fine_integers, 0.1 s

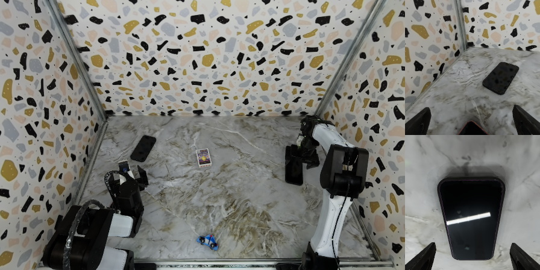R 417 -375 49, -2 0 -100, -27 -96 1, 87. L 329 350 122, 90 40 -18, 39 -92 -9, 93. Camera -138 62 889, 65 -1 -76, 0 -100 1
41665,-37454,4919,31082,-4255,-250,8715,32864,34956,12197,-21658,-3661,-17643,9280

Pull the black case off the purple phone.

41475,-37348,3093,31109,-4128,-154,8632,32866,34956,12202,-21656,-3661,-17645,9280
